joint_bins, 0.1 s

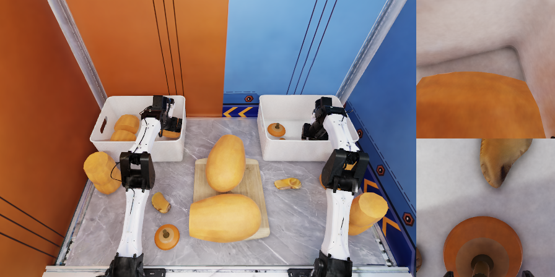R joints -9 147 141 -66 2 5, 555 -406 66, 31 -8 -95, -26 -97 0, 53. L joints -3 156 149 -47 6 8, 651 245 66, 60 -15 -79, -24 -97 0, 93. Camera -129 57 873, 65 1 -76, 0 -100 -1

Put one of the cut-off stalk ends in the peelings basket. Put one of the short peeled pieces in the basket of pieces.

128 125 131 126 127 124 255 129 118 125 128 129 129 255
